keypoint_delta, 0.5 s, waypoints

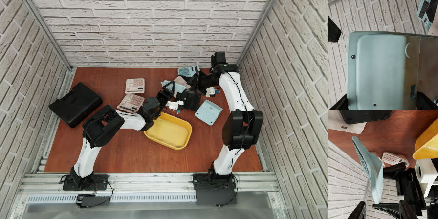R 133 687 529, -65 72 25, -19 16 -97, 44. L 43 722 561, 47 -8 88, -24 95 21, 77. Camera 911, 2 86 50, 100 -2 0

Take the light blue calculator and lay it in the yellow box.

R473535517497488511494493513 L493479498501468501486500501
